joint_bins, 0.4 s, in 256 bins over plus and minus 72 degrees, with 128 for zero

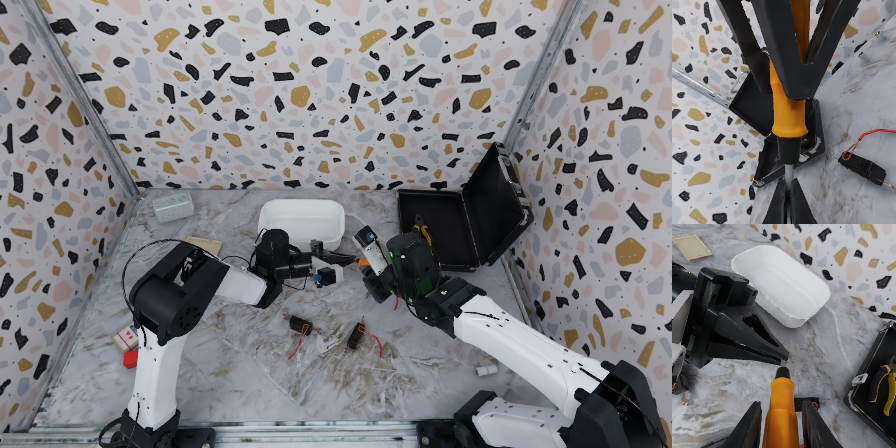R joints 34 66 45 -15 4 -11, 305 -114 200, 71 39 -59, 59 -78 21, 28. L joints -34 122 58 59 48 56, 356 -79 151, 16 -99 -4, -61 -7 -79, 5. Camera -145 -12 855, 66 -4 -75, -3 -100 3

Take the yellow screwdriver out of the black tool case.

128 128 128 128 128 128 72 128 128 128 128 128 128 0
